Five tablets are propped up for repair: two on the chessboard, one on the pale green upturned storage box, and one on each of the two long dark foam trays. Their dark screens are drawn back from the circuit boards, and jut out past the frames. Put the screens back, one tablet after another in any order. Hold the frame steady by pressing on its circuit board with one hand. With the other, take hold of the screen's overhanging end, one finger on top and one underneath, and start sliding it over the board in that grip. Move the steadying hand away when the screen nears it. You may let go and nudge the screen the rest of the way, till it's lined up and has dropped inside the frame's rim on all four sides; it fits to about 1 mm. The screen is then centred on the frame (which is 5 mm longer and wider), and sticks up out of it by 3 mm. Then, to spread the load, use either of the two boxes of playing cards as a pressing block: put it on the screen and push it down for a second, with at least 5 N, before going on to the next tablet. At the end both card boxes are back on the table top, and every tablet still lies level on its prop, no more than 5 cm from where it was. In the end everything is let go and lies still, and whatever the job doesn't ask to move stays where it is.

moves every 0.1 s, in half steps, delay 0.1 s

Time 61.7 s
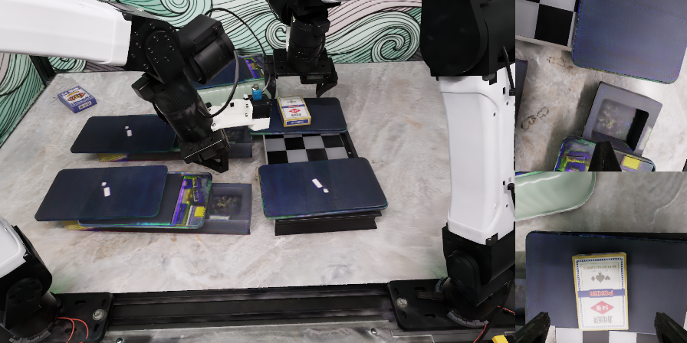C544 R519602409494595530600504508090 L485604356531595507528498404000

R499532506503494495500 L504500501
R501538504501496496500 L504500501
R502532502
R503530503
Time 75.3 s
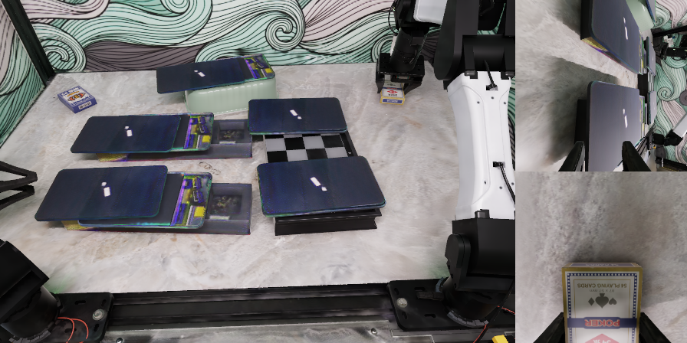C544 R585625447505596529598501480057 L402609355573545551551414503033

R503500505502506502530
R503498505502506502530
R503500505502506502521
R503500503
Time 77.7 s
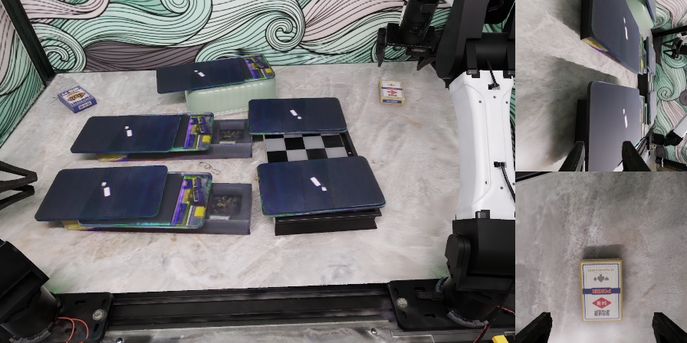C544 R586607448505594533597503477086 L402609355573545551551414503033

R500508500
R498508500
R500508500
R500508500
R498508500
R500508500
R500508500
R500508500
R500508500
R477506480502486502460
R453506463505474503460
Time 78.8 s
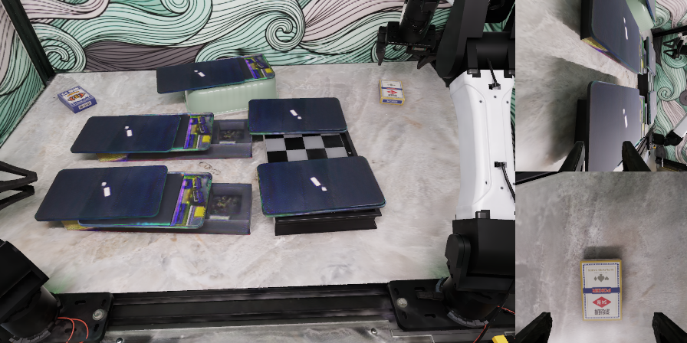C544 R586607448505594533597503477077 L402609355573545551551414503033

R432496449509466504460
R421462468522466506460
R412450480528464508462
R411460476526466509483
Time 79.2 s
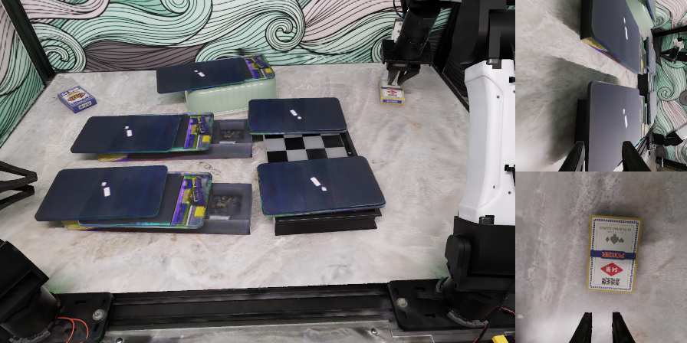C544 R579611436500595530599503489009 L402609355573545551551414503033

R414474470522466507500
R416482463518468508500
R414480463518468508500
R414478461518468508500
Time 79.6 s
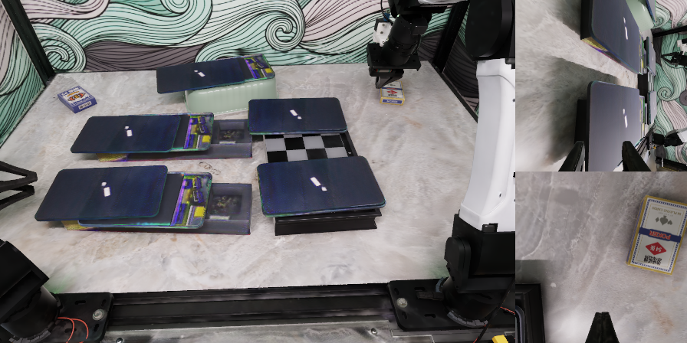C544 R567609428493594535600506504000 L402609355573545551551414503033

R414476461518468508500
R415476457518466508500
R415478455518466508500
R416482453516468509500
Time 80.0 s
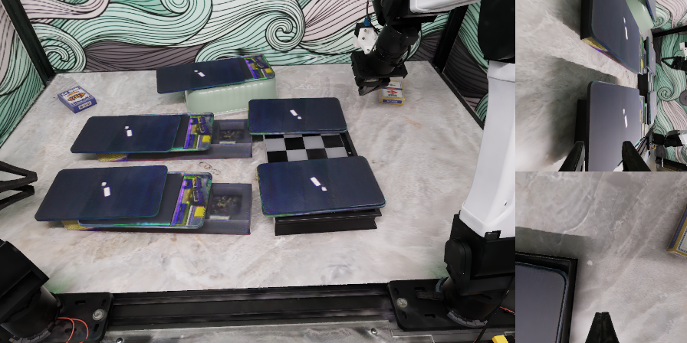C544 R556608419485592537598508519000 L402609355573545551551414503033

R414482453517468511500
R414484453515468511500
R414484451514468509500
R414484451514468509500
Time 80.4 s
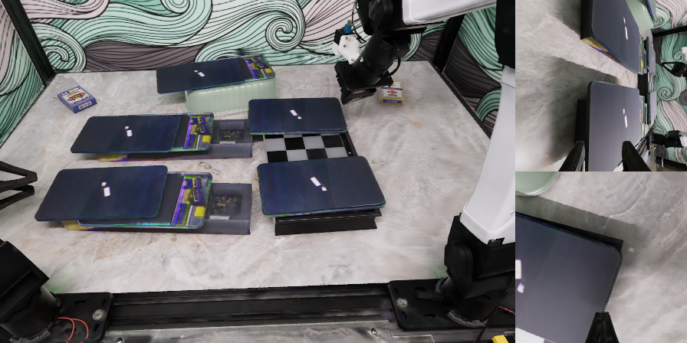C544 R544607410477590538594509534000 L402609355573545551551414503033

R415484449514468509500
R417486448515468511500
R417486446513470512500
R417486446513470512500
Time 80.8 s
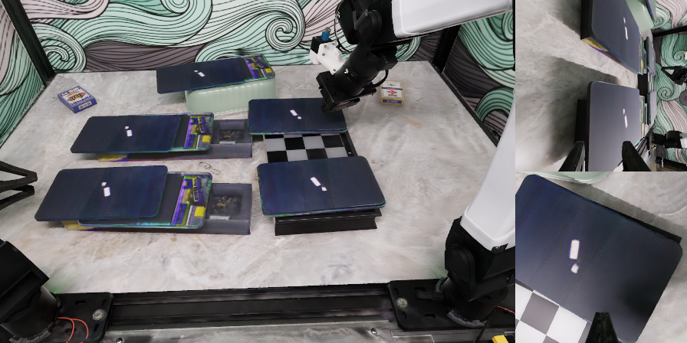C544 R532606401469587538587510548000 L402609355573545551551414503033

R414486445513470512500
R416488445513470512500
R416488445512468510500
R418488444510470510500
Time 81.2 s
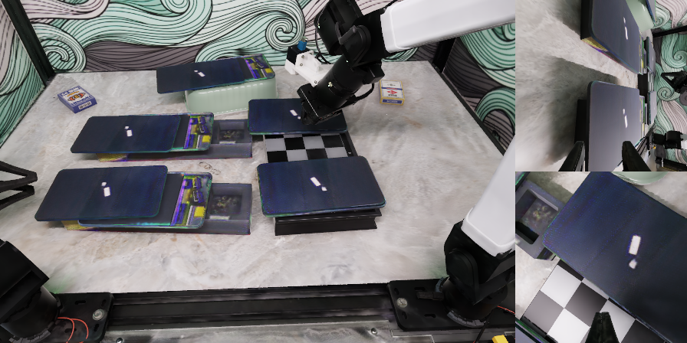C544 R520606392462585536579510561000 L402609355573545551551414503033

R418488444511470512500
R420490442511470512500
R420490442511470512500
R418490442511470512500
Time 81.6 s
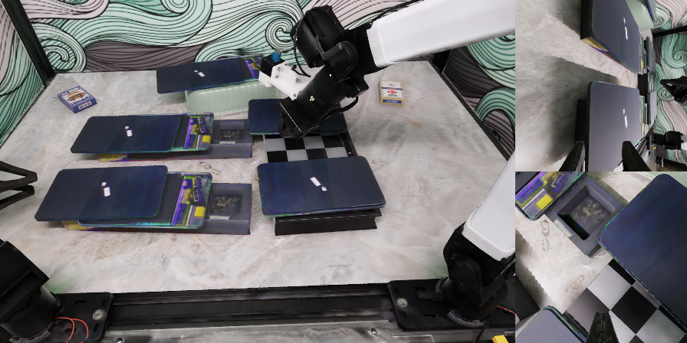C544 R509606382455583532568509572000 L402609355573545551551414503033

R417488440511470512500
R419490440511470512500
R419490440511472512500
R422490441511472512500
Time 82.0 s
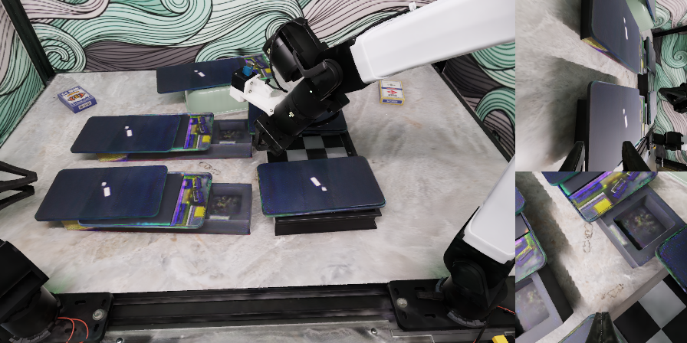C544 R497606373448581527556508582000 L402609355573545551551414503033

R422492443511472512500
R424498443510472510500
R429504448510474508500
R436510452508478507500
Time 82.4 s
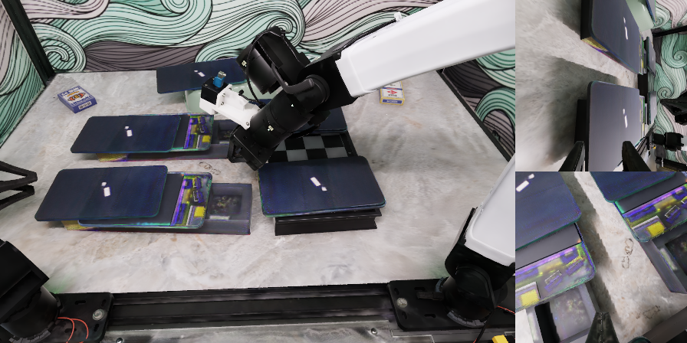C544 R485604363441577522543507590000 L402609355573545551551414503033

R445510465507482505500
R461504480505488505500
R464500485506488507500
R463496488508486508500
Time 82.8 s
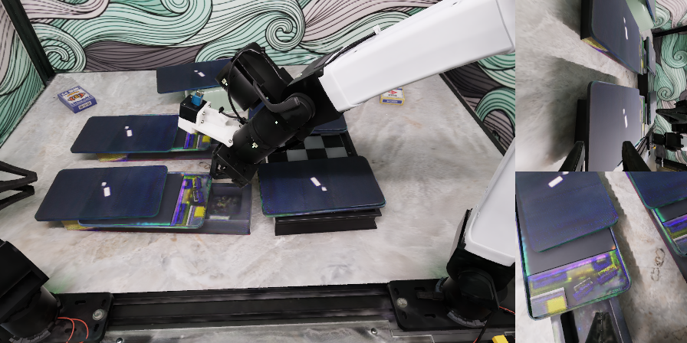C544 R479606356439577518534506594000 L402609355573545551551414503033

R460496486508486508500
R462498484508486507500
R464496487506486507500
R467492489506488509500
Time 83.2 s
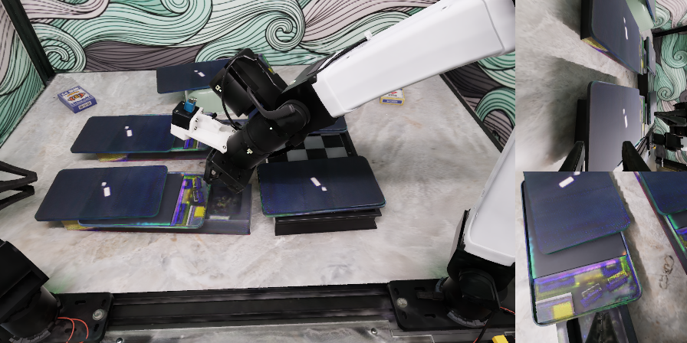C544 R476607354438577516530504595000 L402609355573545551551414503033

R467492489506488509500
R466494485504486509500
R469496488504488507500
R474494491502490508500
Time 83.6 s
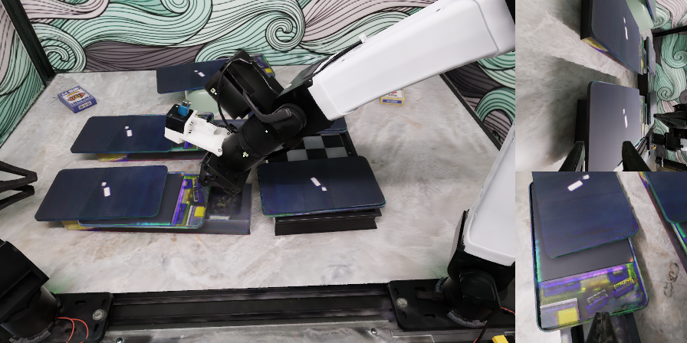C544 R474608353437576515526502596000 L402609355573545551551414503033

R476490493502492508500
R478490493502494508500
R478490494502494508500
R478490494502494508500
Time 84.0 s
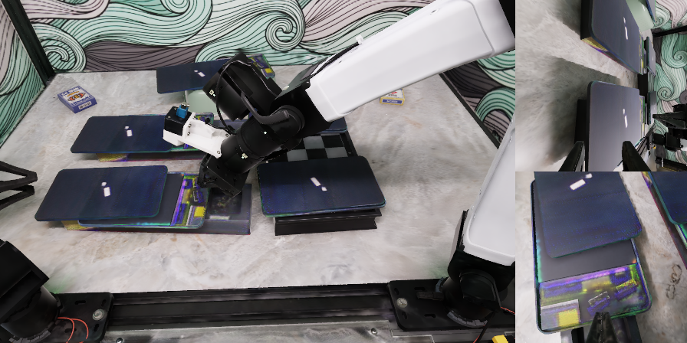C544 R474608353436576515525502597000 L402609355573545551551414503033

R481492496501494506500
R487496497
R495498497
hold
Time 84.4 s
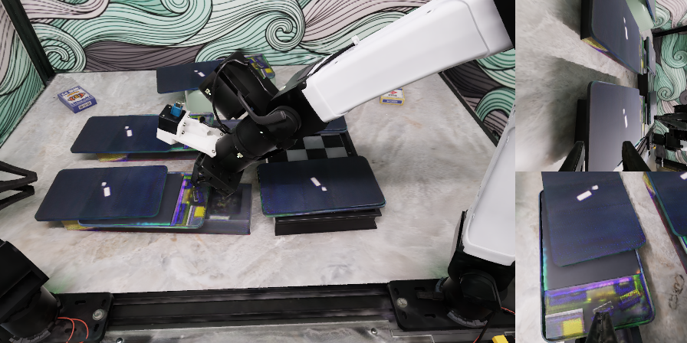C544 R471607352434574514523502597000 L402609355573545551551414503033

hold
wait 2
R500524498 L498506502502500491500
R495546495 L497514505502500483500
R497558495 L495520507505500474500
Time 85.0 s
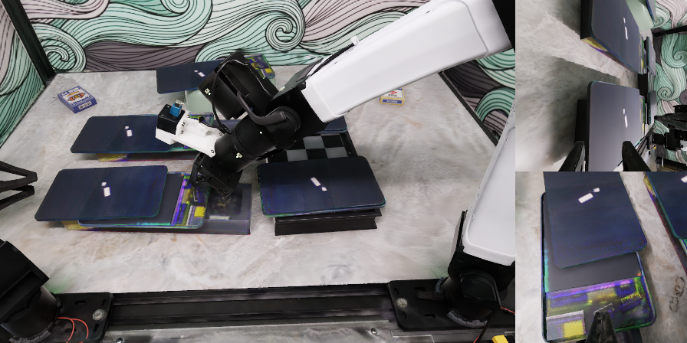C544 R470607352433573514522502598000 L402610355574545551550414503033

R505562495 L490520510506500472500
R512548497 L492518512508498480500
R514536499 L498516511508498488500
R512526499 L516510509507496494500
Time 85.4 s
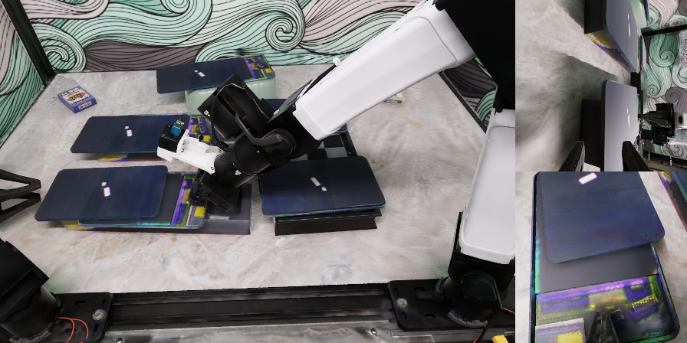C544 R470614351433573513521502598000 L402614355579536549540409502033

R514526499 L528506508505496497500
R516526497497504495500 L534504507503496497500
R518526496496504493500 L531500510
R518526496496504493500 L513498514506496501500
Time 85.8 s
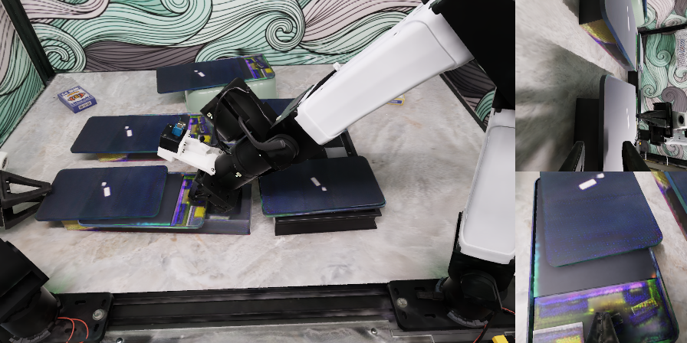C544 R469614352431571514521501598000 L407615354580534549538408502033

R518526496496504493500 L503498512504494501500
R520524496496504491500 L496500511504494499475
R518524496496502491500 L498498509504496499475
R517524494494502489500 L498498509504496499487
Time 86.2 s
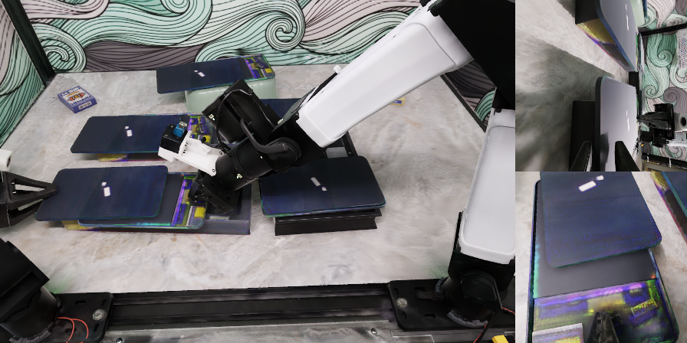C544 R469614352430570514521501598000 L408615355580534550539408501016

R517522494494502491500 L498498509
R517520492494502491500 L497498507
R515520493496500491500 L497500505
R513518493496500493500 L497500505
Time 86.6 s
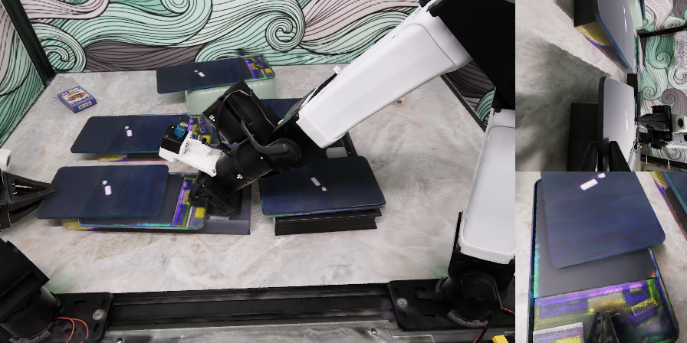C544 R469615352430570514522502598000 L408615355579533551538407501010

R513516495496500493500 L498502502
R513516495496500493500 L502498502506504501500
R513516495496500493500 L506494499511508502500
R513516493496500493500 L520496498511510502500
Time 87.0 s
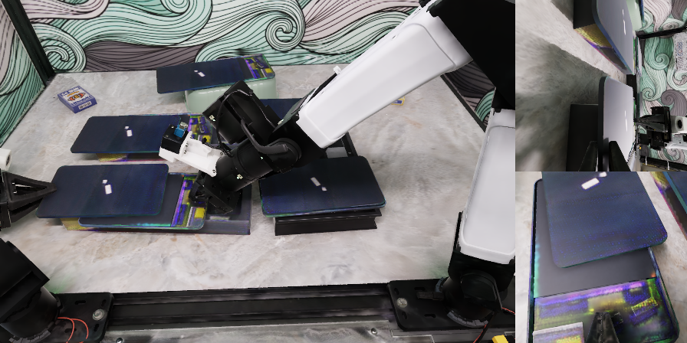C544 R469615352430570514522502598000 L408615356579532552538407501010

R511516494496500493500 L530498496509510502500
R511516494496500493500 L531500493504510501500
R511514495496500493500 L529502492505510503500
R511514495496500493500 L519504494506510507500
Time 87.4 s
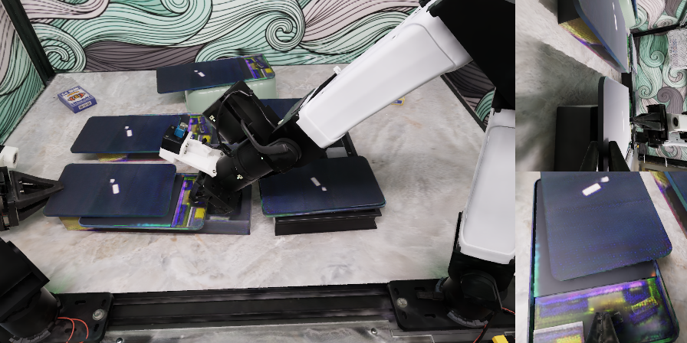C544 R469615351430570514522502598000 L412614356581529551535406498010

R511514495496500493500 L519504494504510507500
R511514494496500493500 L519506494504510507500
R511514494497500495500 L519508492504512509500
R511514494496500493500 L519510492502512510500
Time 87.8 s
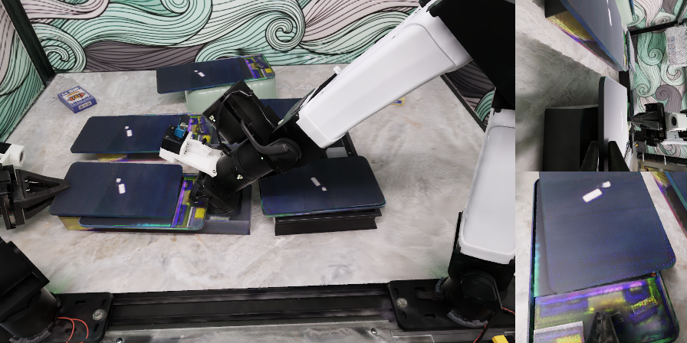C544 R469615351430570514522502598000 L415613356582528550534406496009

R511514495496500493500 L515510493502510510500
R511514495497500495500 L508510492502510510500
R511514495499500494500 L502512491502508510500
R511514495497500495500 L500512492502508510500
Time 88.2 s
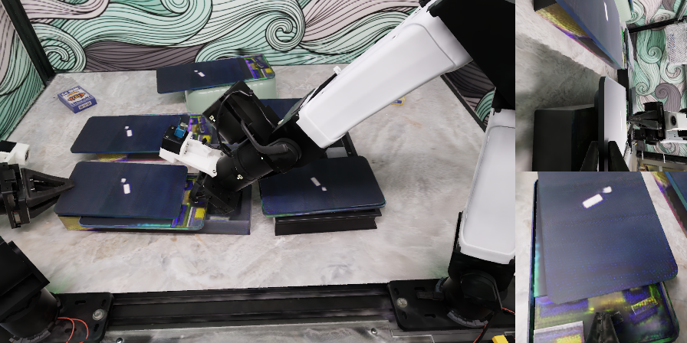C544 R469615351430570514522502598000 L417612356583528549534406496009

R511514495497500495500 L500512492502508510500
R511514495496500493500 L500512492502508510500
R509514494496500493500 L500512492502508510500
R509514494497500495500 L500512492502508510500
R511514494497500495500 L501510494504508509500
R509514496497500495500 L501510494504508507500
R511514495497500495500 L501510494504506507500
R509514496497500495500 L501510494502506508500
R509514494497500495500 L501508494502506508500
R509514494497500495500 L501508494501506506500
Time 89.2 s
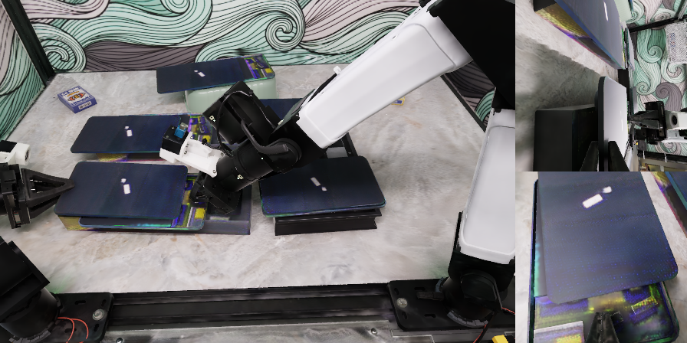C544 R470615351430570514522502598000 L417613356583528549535406495009

R509512494497500495500 L501508496501506506500
R509514496499500494500 L501506496501504504500
R509514496497500495500 L500506498
R509514496497500495500 L500504498
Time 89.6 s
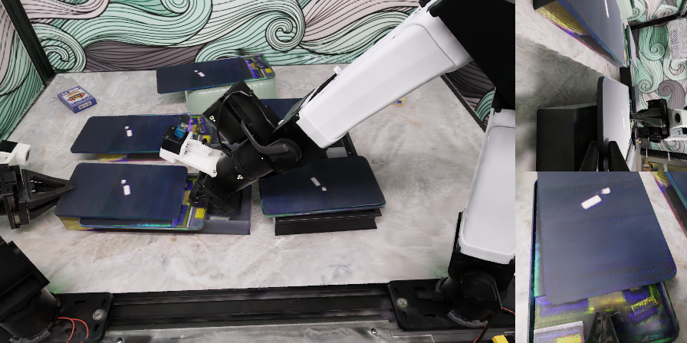C544 R470615351430570514522502598000 L417613356583529548536407494009

R509514496497500495500
R509512496499500494500
R509514496499500494500
R509514496497500495500
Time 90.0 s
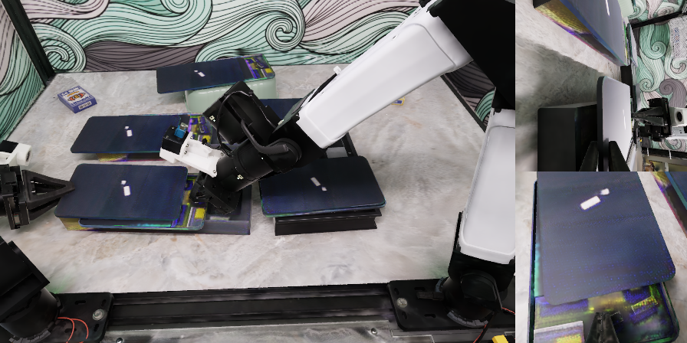C544 R470615351430570514522502598000 L417614355583530547537407493010

R511514495497500495500
R504484499500500502500 L500500500
R498454500505500511500 L502500500
R492428502508500519500 L502502500
R487430505508500519500 L505502497500504500500
R475432509511500520500 L509502494
R468432515511500522500 L512502491500506498500
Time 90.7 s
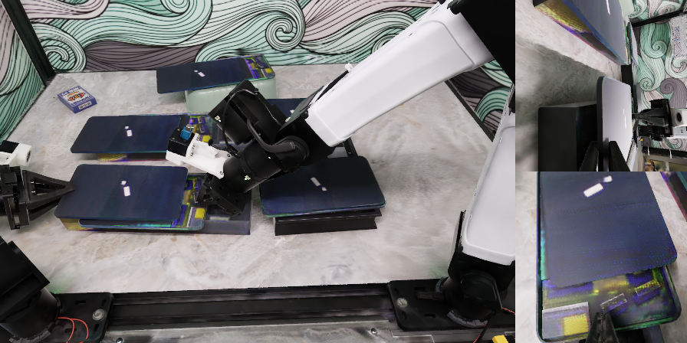C544 R473615350433573513522503598000 L417614355583530547538408493010

R467432517511500524500 L518502490500506498500
R465432518511500524500 L518502490500506498500
R465432518511500524500 L519502492
R469434517511500522500 L511500495499500496513
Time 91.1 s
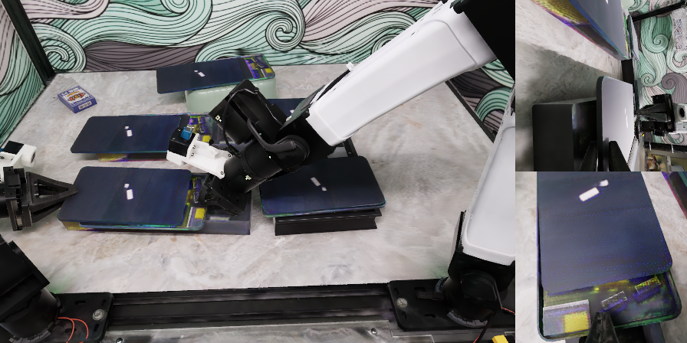C544 R474615349433573513522503598000 L419614354584531544538408491010

R473438516511500520500 L506498501499498496513
R475442516510500516500 L505492503497494507509
R477446515507500515500 L501492504494492522500
R477446515507498515500 L499492504495490534500
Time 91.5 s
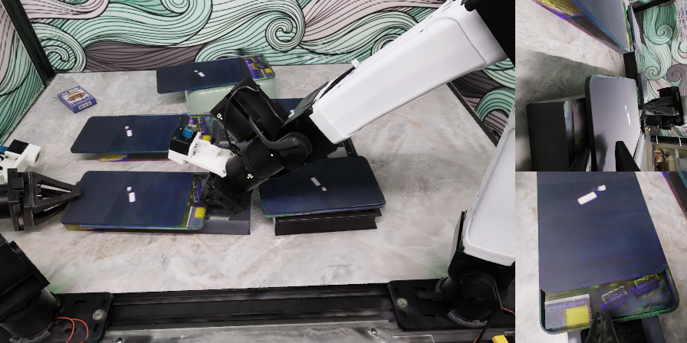C544 R475614349434574513522503597000 L420615353584535541545412485021

R479446515507498513500 L493492508491484535500
R479448517507498513500 L488490511488478529500
R479448517507498513500 L484488512488474527500
R478448519509498514500 L480486512480464521500
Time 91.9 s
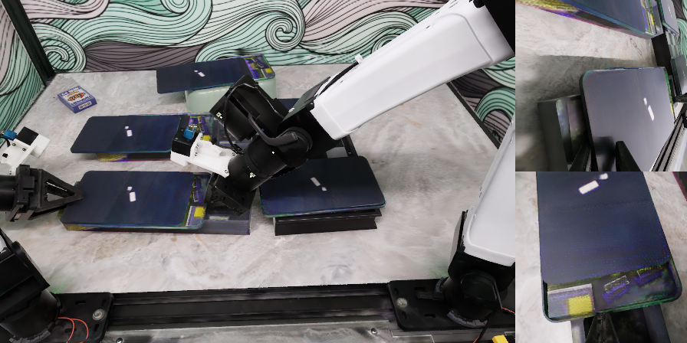C544 R477615348438578511523505597000 L420616352571558539568430478021

R476446520509498514500 L482486512474454514500
R472444520510498518500 L481488514469446507500
R466442524512498520500 L479490515468440505500
R464444524513498522500 L480492511467438501500
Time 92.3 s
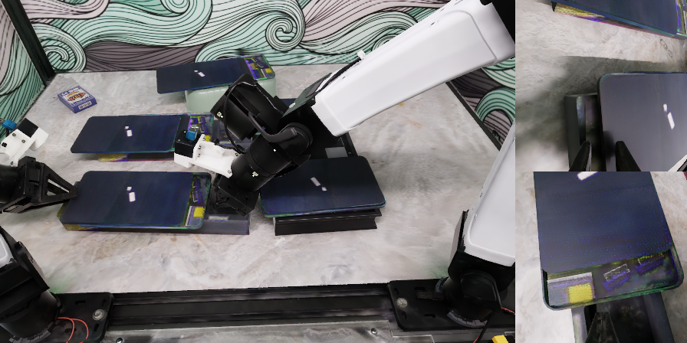C544 R479615347441580509523506597000 L415615353551575542584447491022

R462444523513498522500 L491492504467438497500
R460442525513498522500 L500490500468438493479
R460442525513498524500 L503490497470438492479
R464448522513498522500 L502490498470438494492
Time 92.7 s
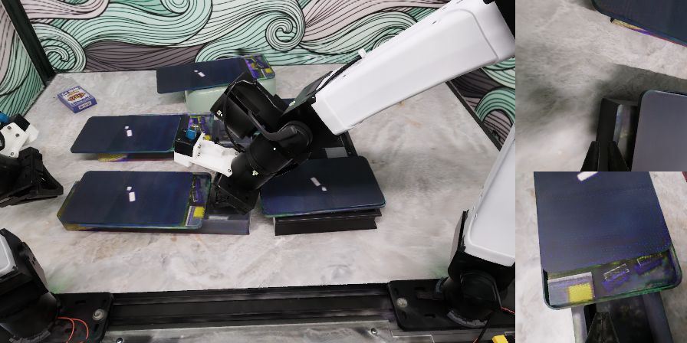C544 R478614348440580510523505597000 L409615355528587541592464514004

R473462516510498518500 L500490500472436496500
R478476511507498513500 L502490502475436497500
R485486505504498507500 L505490503478436501500
R490492502 L516494501480438500500
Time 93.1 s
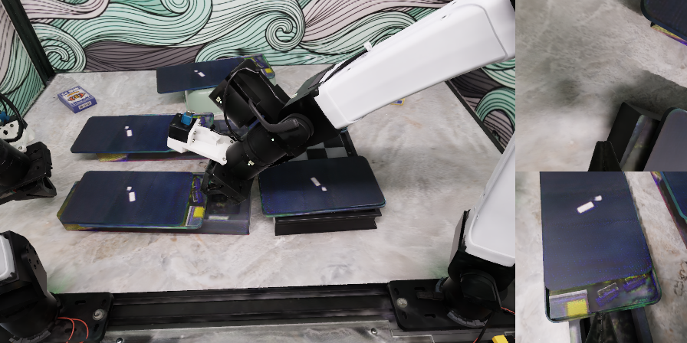C544 R475609350435575513522502597000 L406616355508594534591480535000

R496498499 L524498497480440500500
R500504498 L527500492482446494500
R502506498 L524502487481442496500
R502506498 L525502482477440499500
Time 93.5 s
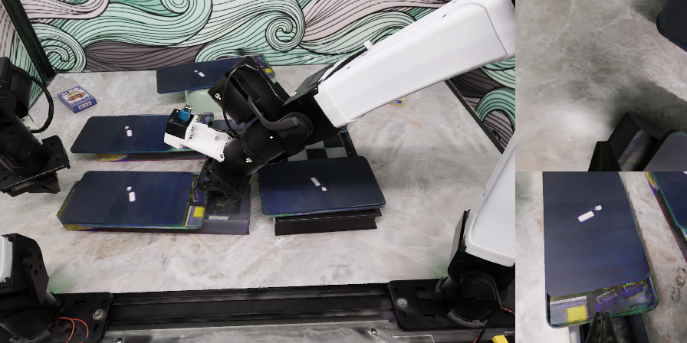C544 R474607351433573514522502598000 L407616357491596528587494550000

R502506498 L526502480480450494500
R502506500 L521502475487458488500
R502506500 L518502469490464484500
R502506500 L520504471491470479500
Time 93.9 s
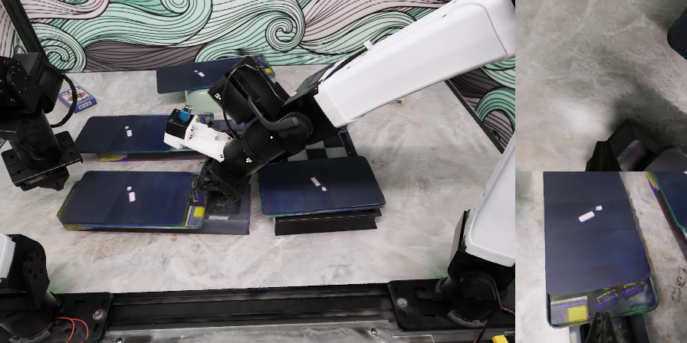C544 R474607350433573513522502598000 L407615358480596522580503560000

R502506500 L523504473491476477500
R502504500 L525504474493478477500
R502504500 L528504478493482477500
R502504500 L525504482495486479500
